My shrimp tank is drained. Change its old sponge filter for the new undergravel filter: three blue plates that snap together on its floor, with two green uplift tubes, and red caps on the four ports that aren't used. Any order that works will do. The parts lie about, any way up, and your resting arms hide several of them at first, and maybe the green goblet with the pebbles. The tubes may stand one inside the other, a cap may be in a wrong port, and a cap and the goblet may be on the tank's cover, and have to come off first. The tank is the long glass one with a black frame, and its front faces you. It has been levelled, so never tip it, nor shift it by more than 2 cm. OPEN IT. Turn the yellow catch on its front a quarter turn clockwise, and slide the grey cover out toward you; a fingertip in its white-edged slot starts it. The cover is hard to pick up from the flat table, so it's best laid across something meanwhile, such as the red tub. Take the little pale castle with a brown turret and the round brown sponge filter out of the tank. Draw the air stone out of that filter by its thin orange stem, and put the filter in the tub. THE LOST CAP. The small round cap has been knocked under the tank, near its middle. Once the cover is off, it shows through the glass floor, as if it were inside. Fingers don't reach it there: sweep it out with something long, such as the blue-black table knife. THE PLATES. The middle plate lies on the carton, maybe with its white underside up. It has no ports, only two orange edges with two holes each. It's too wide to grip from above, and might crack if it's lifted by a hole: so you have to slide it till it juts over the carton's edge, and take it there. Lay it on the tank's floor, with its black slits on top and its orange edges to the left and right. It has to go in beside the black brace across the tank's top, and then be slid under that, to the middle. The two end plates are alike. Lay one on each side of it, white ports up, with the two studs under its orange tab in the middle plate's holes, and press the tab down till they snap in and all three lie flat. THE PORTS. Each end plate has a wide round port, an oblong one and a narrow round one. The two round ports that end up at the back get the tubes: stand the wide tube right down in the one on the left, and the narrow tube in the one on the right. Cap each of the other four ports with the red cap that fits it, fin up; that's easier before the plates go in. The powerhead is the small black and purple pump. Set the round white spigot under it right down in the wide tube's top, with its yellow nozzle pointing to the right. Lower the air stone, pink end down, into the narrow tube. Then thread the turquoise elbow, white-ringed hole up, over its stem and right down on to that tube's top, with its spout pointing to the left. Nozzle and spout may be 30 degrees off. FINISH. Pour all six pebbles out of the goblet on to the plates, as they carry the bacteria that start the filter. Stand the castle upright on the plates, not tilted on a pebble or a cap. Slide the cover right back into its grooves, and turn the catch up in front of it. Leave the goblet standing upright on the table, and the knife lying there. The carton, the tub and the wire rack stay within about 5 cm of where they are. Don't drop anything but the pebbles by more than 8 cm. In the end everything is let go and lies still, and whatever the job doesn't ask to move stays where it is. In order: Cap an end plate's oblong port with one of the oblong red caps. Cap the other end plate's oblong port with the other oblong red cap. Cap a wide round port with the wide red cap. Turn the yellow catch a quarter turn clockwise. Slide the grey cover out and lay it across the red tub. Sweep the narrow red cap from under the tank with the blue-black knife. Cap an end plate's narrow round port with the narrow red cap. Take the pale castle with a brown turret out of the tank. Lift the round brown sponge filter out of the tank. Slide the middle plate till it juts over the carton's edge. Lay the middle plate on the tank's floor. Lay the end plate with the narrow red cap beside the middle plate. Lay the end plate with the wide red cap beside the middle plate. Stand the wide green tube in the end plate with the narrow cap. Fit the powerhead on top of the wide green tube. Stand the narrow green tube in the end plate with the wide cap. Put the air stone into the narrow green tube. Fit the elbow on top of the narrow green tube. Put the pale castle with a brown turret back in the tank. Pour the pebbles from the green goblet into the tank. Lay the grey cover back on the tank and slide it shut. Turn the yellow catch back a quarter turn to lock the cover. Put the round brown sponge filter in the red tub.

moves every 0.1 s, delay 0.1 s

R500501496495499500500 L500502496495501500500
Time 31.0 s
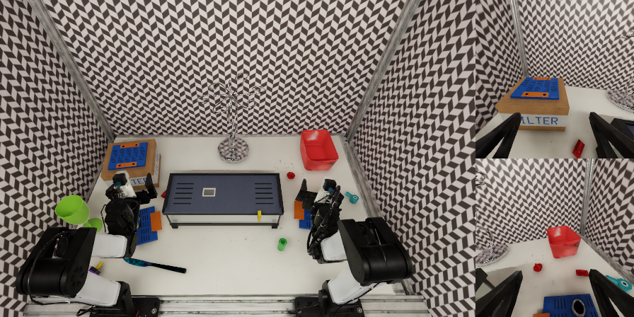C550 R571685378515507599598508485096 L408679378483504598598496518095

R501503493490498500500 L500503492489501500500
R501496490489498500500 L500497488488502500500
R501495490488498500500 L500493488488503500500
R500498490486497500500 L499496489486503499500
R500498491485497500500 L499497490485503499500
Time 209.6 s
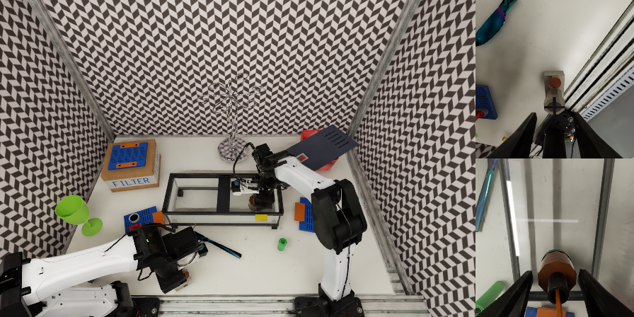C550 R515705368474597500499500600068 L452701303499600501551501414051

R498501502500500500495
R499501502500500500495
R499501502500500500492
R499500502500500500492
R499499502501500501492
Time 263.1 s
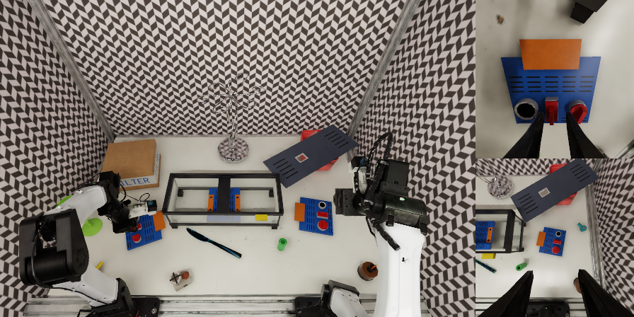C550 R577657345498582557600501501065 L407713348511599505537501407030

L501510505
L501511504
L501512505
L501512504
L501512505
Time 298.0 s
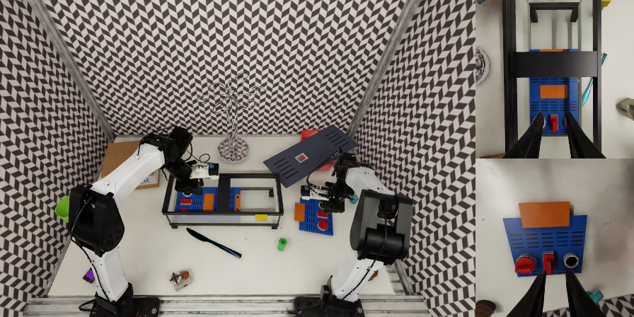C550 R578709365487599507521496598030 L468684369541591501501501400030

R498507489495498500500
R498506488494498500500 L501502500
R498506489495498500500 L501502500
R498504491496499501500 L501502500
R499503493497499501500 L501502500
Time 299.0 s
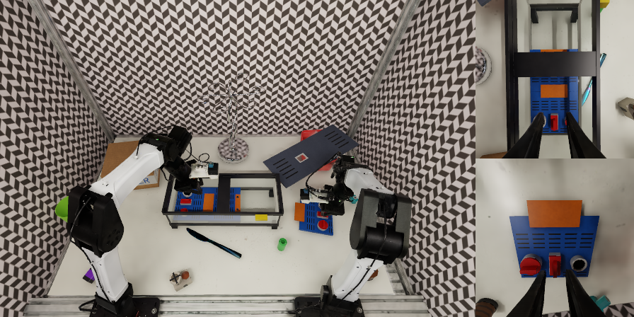C550 R577711362487599502518500598030 L468684370541591502501501400030

L500502500
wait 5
L500502499
hold
L500502499
L500502499
hold
hold
hold
hold
R499503501
R498505502
R497508501
R496511500
R496510499
R496511499
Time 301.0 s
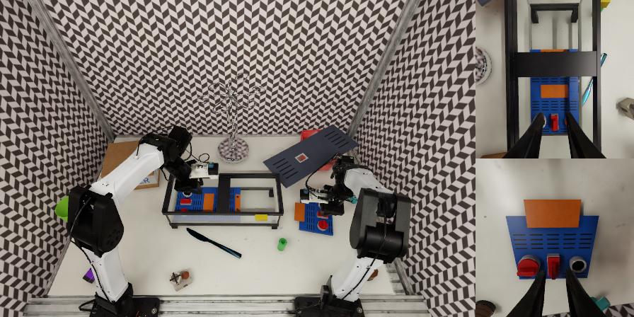C550 R577712363487599503518499598030 L468684370541591502501501400030

R496511499
R496511499
R496511498
R496512499
R496511499
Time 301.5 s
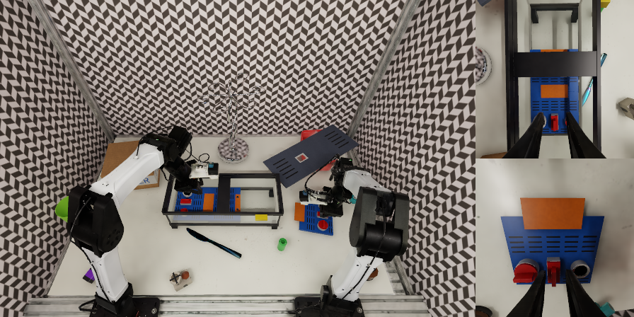C550 R577715363487599503518499598030 L468684370541591502501501400030

R496512499
R497512499
R497511498
R496512498
R496512497
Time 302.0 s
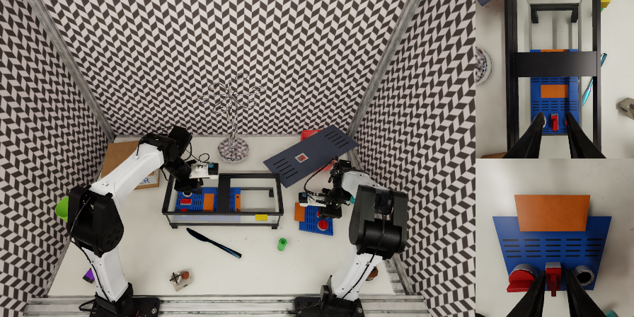C550 R577718363487599503518499598030 L468684370541591502501501400030

R496511497
R496508498
R500500500
hold
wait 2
R500500500500500500470
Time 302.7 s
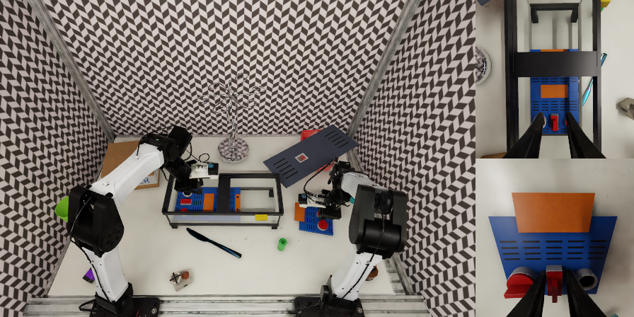C550 R577719363487599503518499598030 L468684370541591501501501400030

R500500500500500500470
R500500501500500500481
R500500501500500500481
R500500501500500500481
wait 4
R499485497 L490496497501492501500
R498470494499500500490 L480492495501484501500
R491454487501500500490 L469485491502476501500
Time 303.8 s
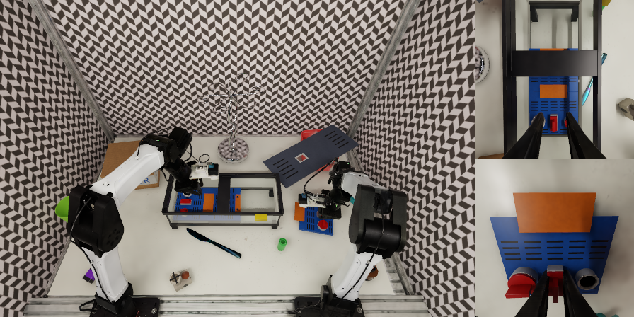C550 R577719362487599501518501598019 L467686368540591500503499400030

R486442481504499500490 L462471493506471500500
R479437473506498499490 L460466493508469500500
R475440468506498500490 L460469493508469500500
R473446464505498500490 L460474492506469500500
R473451461504499500490 L460477492506469500500
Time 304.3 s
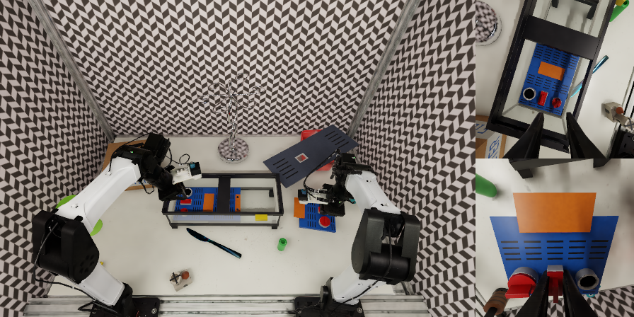C550 R572699357488599508515493599019 L453680362538592514536500407030

R474453461503499500490 L459477492506469500500
R475453462503500500490 L459476491506469500500
R473452469505501500490 L459476491506468500500
R470450477509501499490 L459477490506468500500
R463454491512501499490 L458479488505469500500
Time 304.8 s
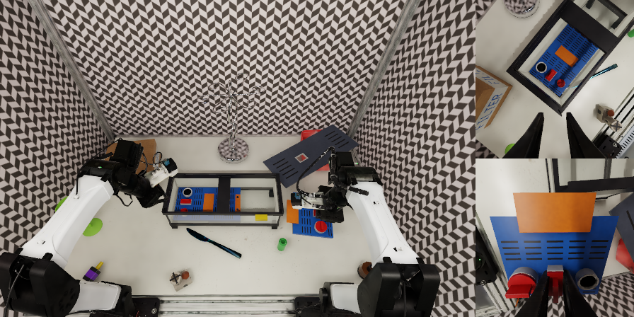C550 R560680345486598514510487599019 L438673357531590530567502426030

R459460503513501498490 L458479487505469500500
R458473519513501498490 L457479485505469500500
R458483533514502499490 L458480484505469499500
R461493544514503499490 L458480484506469499500
R461497552515503500490 L458480484506469499500
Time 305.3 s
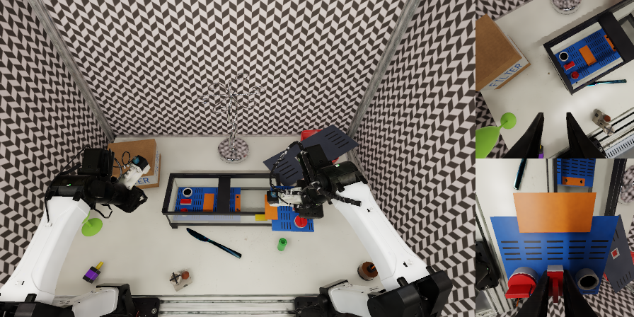C550 R541670346486597522502478598019 L423666351519588544590503456030

R460495556517503501490 L458480484506470499500
R459493557518502502490 L458480484506470499500
R458491557519501502490 L462482485506473499500
R457490556518501503490 L466482486506476500500
R467494544516501503490 L477485491505484501500
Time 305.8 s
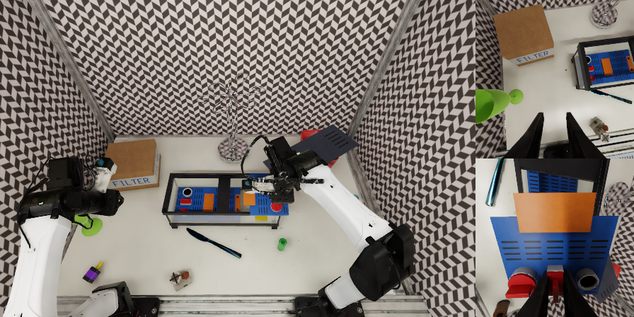C550 R525675361487595528499471596019 L408661345505585553600500491030

R477499533513502503490 L486488495505491502500
R488495521511502502490 L493489498504495503500
R494492515510502502490 L494489499504497503500
R496492512509502502490 L494489499504497503500
R497492510508502502490 L494489499504497503500
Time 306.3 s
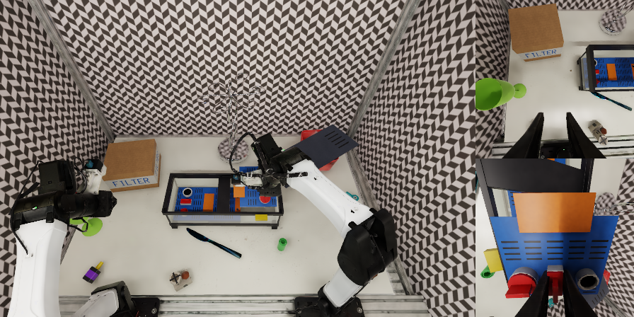C550 R519677369486593534498465594019 L405660343501585553600499500030

R497492509507502501490 L495489500504497503500
R498492508507502501490 L496491500504498503500
R498493506506501501490 L497494501503499502500
R498494504505501501490 L498497502
R499494502503501501490 L499499503
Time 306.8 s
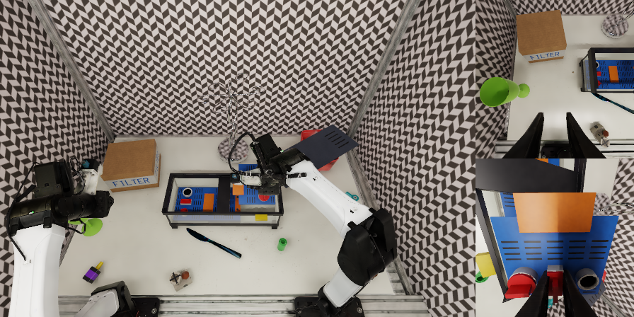C550 R518677371486592538499462592019 L404658342498583556600501502030

R500493501 L499499503
R500493500 L499499503
R501494500 L500499502
R500496500
hold
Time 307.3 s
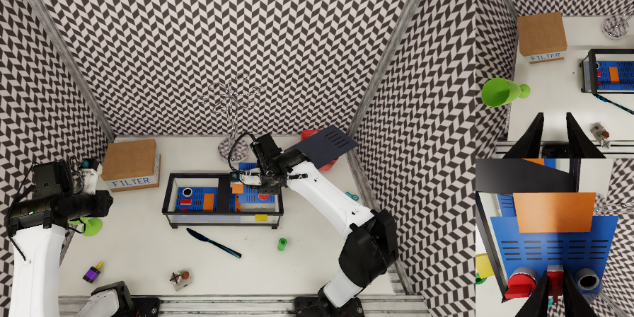C550 R518676371486590540501459591019 L403658343497583556600502503030

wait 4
R499507501501500501490
R498514502503500501490
R498523500
R499528497
R498527495
R497525493
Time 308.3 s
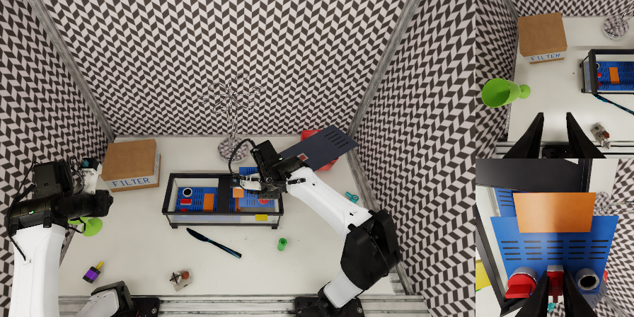C550 R518683370486590540500459591019 L403658343497582556600502503030

R497524494502500501490
R498525496500500501490
R498525499497500500490
R499527500495500500490
R499527499492500500490
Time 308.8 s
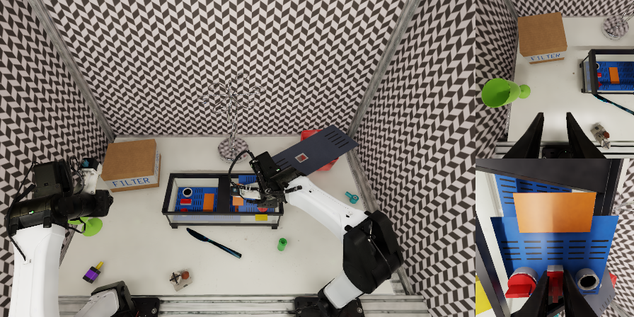C550 R518690368486590540500459591019 L403658343497582556600502503030

R500529498488500499490
R501526496486499499490
R502520497486500500490
R502514498486500501490
R501513497486499501490
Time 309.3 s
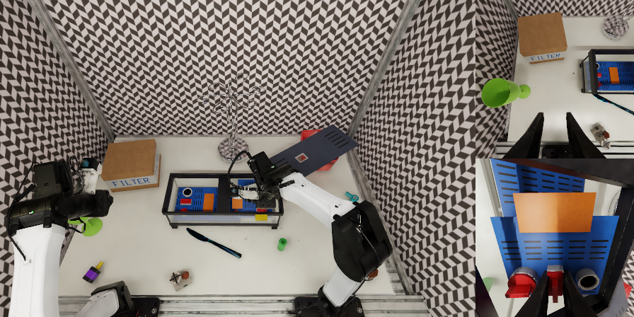C550 R517696368487594531500468595020 L403658343497582556600502503030

R501516496485499500490
R501518493484498499490
R502518492484498499490
R502517492484498499490
R504517492484498500490
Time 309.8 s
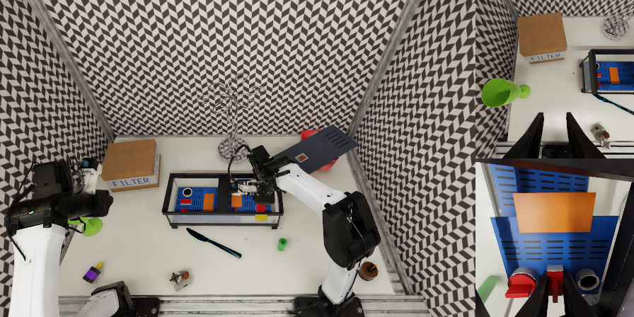C550 R517698370486597521501479598020 L403658343497582556600502503030

R504518493484498500490
R506518493486498500490
R508518494488498499490
R509518494490498499490
R509517495491499500490
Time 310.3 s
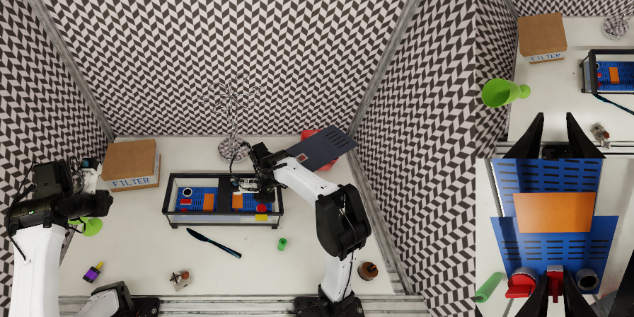C550 R518701370486599510501490599020 L403658343497582556600502503030

R509517495491499500490
R507515495492499500490
R505513495493499500490
R503512495494499500490
R503511495494499500490
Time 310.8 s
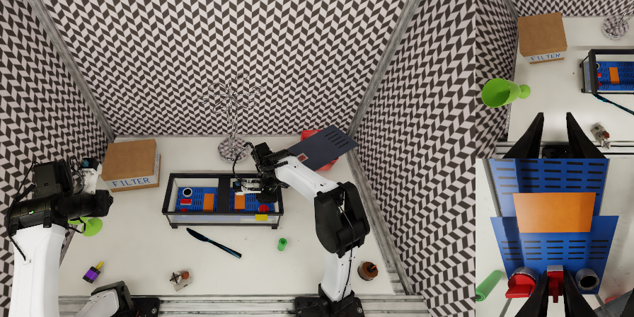C550 R520702370486599507501493600020 L403658343497582556600502503030

R503511495494499500490
R503511495494499500490
R502509495495499500490
R501506495496499500490
R499502496
R499500497
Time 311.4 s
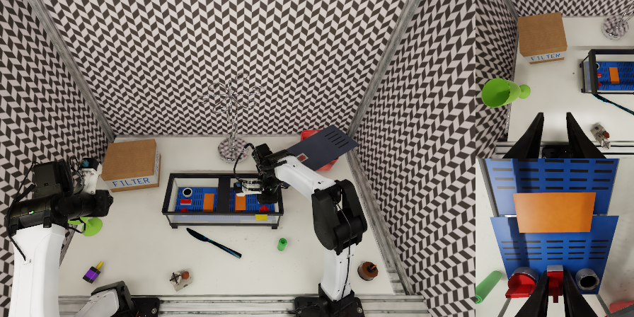C550 R520705369486599503500497600020 L403658343497582556600502503030

R500500498
hold
hold
hold
hold
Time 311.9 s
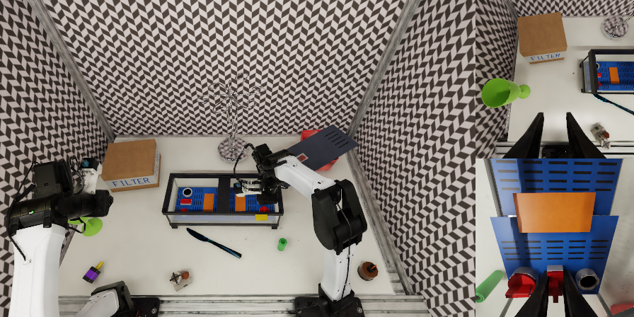C550 R520705369486599502500498600020 L403658343497582557600502503030

hold
hold
R501501502
R503503503
R503503503
R502502502
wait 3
R500502502
R500503502
R500504502
R500505501
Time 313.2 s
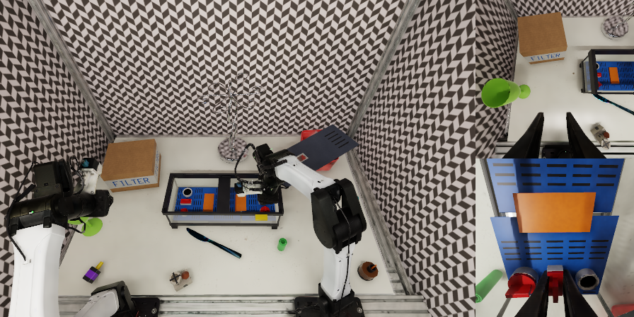C550 R521706369486599501500499600020 L403658343497582557600502502030

R500505501
R501506500
R501505500
R501505499
R500506499
R499506499
R498506499
R497505499
R497505499
R497505500
R497506501
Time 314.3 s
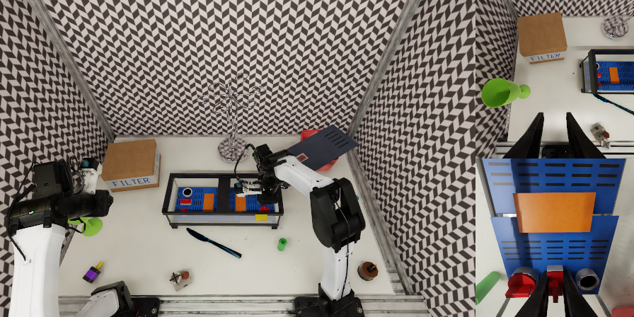C550 R520707370486599501500499600020 L403658343497582557600502502030

R497506501
R497507501
R498507501
R499508500
R500509499
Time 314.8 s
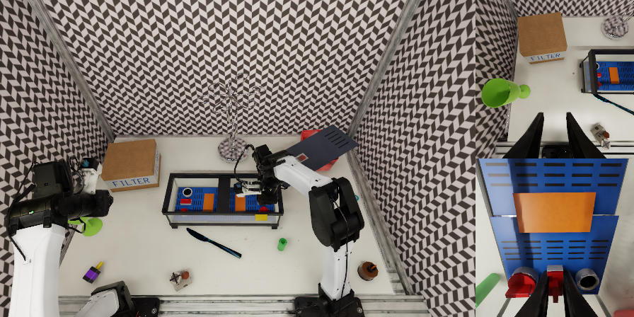C550 R520708370486599501500499600020 L403658343497582557600502502030

R500510499
R501510500
R501509500
R501509500
R501509500
R501509500
R502508500
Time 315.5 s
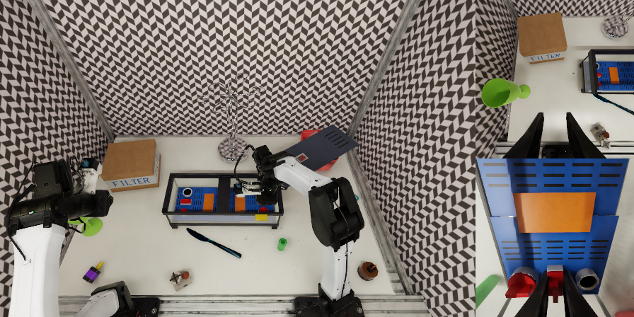C550 R520709370485599501501499600020 L403658343497582557600502502030

R502507499
R502507499
R502507500
R502507500501500498514
R502507500501500498512
R502506500501500498511
R502506496
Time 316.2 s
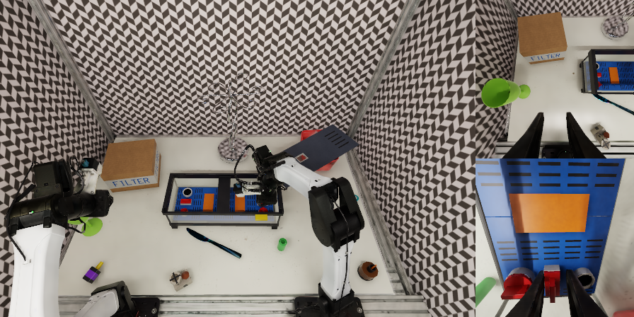C550 R520709371485599503501497600031 L403658343497582557600502502030

R502506496
R502505496
R502496494
R501486493498500499500
R491482494498500503500
R480478495499500508500
R469478496499499513500
R464480494499500515500
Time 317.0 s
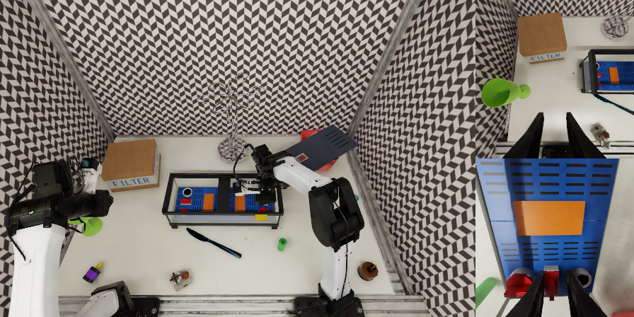C550 R518707371482598503500497600031 L403658343497582556600502502030

R470482495499500513500
R472483497499501512500
R474484497499501512500
R474484498500501511500
R476485498500501510500
